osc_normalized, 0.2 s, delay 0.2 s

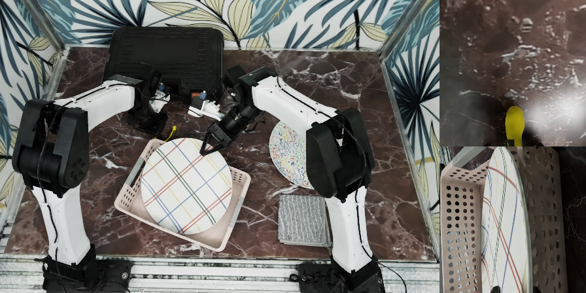R 298 28 108, -42 65 -63, 63 -29 -72, 20. L 405 194 14, 11 -4 -99, -36 -93 0, 29. Camera -27 -10 800, 44 0 -90, 2 -100 0

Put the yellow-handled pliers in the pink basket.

[0.002, 0.005, -0.003, 0.000, -0.003, 0.002, 1.00, 0.002, 0.000, -0.002, -0.002, -0.003, -0.002, 1.00]
